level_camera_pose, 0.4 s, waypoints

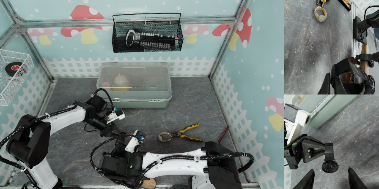R -78 716 287, -17 60 78, 79 56 -25, 56. L -113 773 361, 76 59 -26, 18 -58 -79, 7. Camera 886, 0 78 62, 100 0 0
R480679322483560578579556475056 L472693340576559474518442421007

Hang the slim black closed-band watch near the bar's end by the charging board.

R476684322486554583580556477057 L472694340576559473518442420001
